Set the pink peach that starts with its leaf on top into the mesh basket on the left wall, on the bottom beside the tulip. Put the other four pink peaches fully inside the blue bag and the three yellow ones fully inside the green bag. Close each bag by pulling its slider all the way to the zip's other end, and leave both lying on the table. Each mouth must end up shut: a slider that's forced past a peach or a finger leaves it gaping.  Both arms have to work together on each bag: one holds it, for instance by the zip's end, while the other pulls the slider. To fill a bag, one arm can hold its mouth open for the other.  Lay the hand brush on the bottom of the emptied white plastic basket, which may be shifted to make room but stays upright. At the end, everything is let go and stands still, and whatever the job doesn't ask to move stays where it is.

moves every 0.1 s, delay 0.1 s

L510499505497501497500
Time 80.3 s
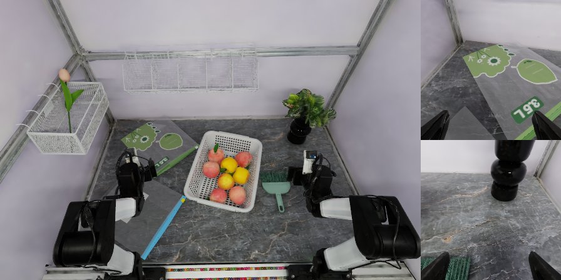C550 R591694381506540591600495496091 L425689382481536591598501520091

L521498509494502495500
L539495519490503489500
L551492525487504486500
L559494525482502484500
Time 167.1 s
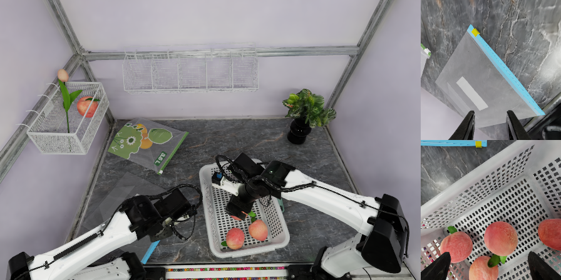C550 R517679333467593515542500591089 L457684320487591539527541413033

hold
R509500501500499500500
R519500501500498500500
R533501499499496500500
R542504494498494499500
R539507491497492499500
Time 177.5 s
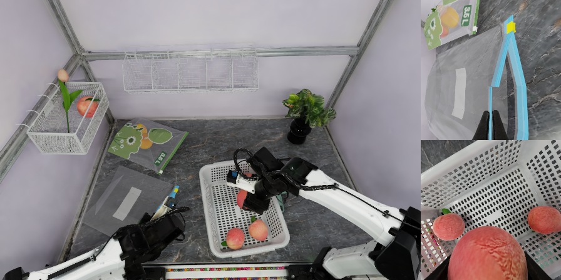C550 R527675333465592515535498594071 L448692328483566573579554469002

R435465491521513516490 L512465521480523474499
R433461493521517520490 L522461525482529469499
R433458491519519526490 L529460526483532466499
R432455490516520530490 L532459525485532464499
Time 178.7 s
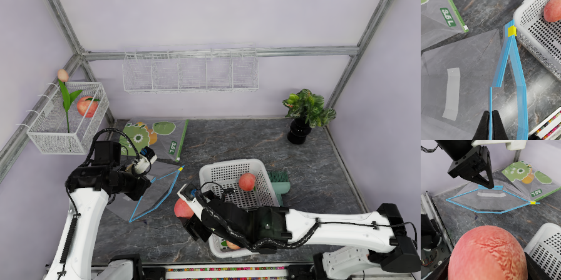C550 R481649316431551551559498581071 L448663341533585541581497441002

R494499502501504503490 L513491501502505494499
R494500502501503502490 L512490501503504494499
R495501501 L511490502503504495499
R497499500 L508492502503503496499
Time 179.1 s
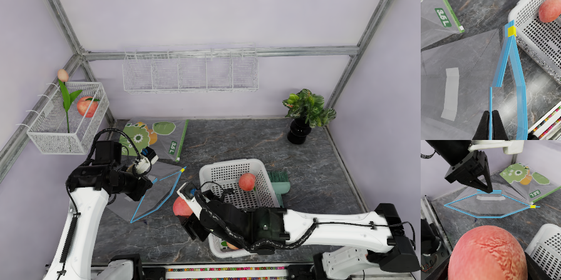C550 R480649316431550553561499579071 L450662341537584540579494439002

R498498500 L505495501502502497499
R499498500 L502498501
hold
hold
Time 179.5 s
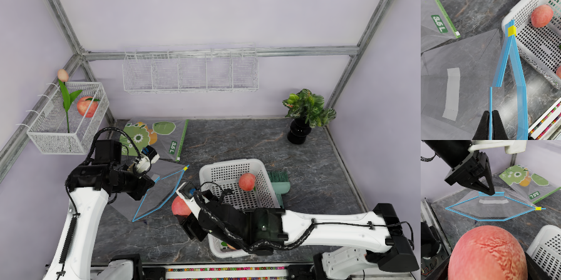C550 R480648316431548554562499579071 L451661341540582540578493438002

R500502500 L498500501
R500502499 L498500501
hold
hold
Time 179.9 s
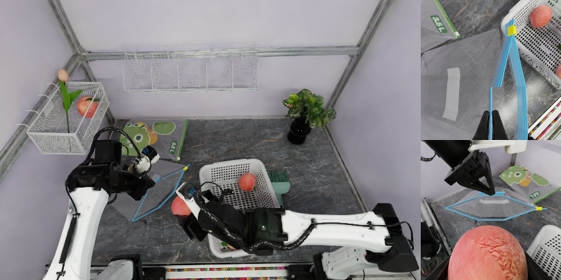C550 R480648317431548554562499579071 L451661341540582540578493437002

hold
hold
R492501508503500503490
R484500517506500507490
R471500531511500513490
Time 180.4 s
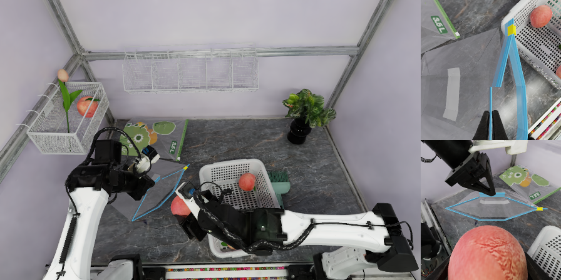C550 R478648317430547554562500579071 L451661341540582540577493437002

R463502542515500517490
R461507542514499515490
R461506535512498514490
R467507525510497511490
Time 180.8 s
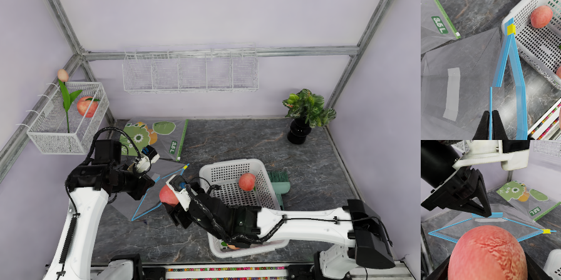C550 R466653330427532560563499577071 L451661341540582541578493437002

R472510520508497510490
R482516514506497508490
R489522511504498506490
R493527509502498503490
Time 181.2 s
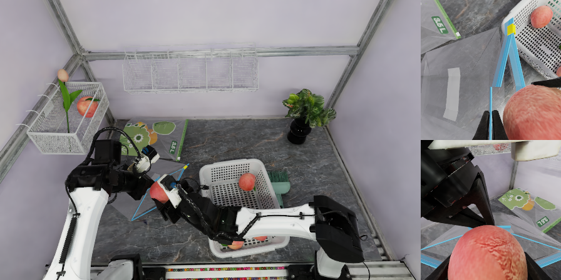C550 R459659334424524561563499578071 L451661341540582541578493437002

R492534510501498500490
R491534511499499498490
R491534512498499496490
R495522510499499497490
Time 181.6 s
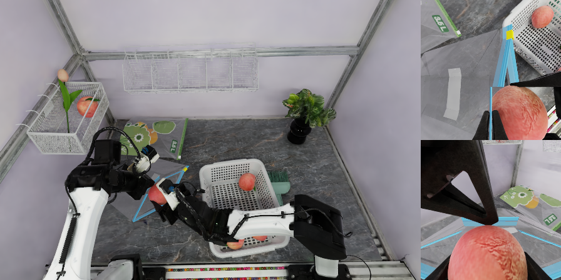C550 R456669336424525560562499578071 L451660342540582541578494437002

R497508507
R499498505
R499496504
R499496504
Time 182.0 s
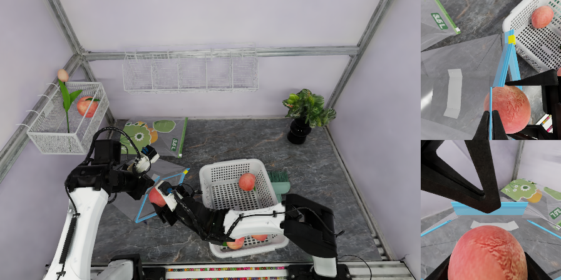C550 R455674337425527560562499579071 L451660342540582541578494437002

R499497504
R500498504
R500499503
hold
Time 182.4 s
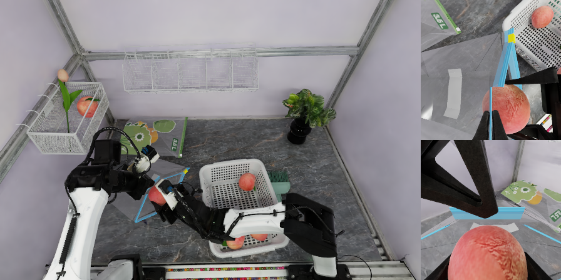C550 R455673338424526560562500579071 L451660342540582541578494437002

hold
hold
hold
hold
R500501500500500499515
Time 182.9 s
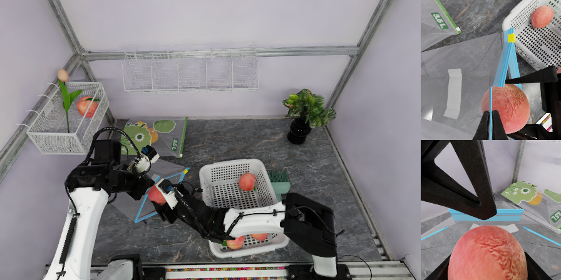C550 R455673338424526559561499579071 L451661341540582541578494437002

R500501500500500499515
R500501500500500500513
hold
R501502500
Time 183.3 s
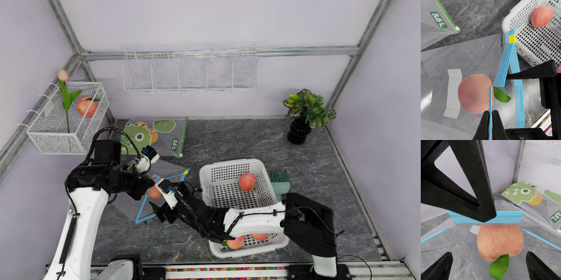C550 R455672338424526559561499579085 L451661341540582541578493437002

R501502500
hold
hold
R507491495
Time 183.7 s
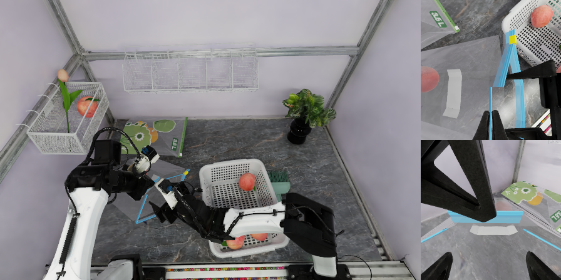C550 R455672338424526559561499579085 L451661341540582540578493437002

R513481490501500501500
R522466483
R530450478
R538440470499501498500
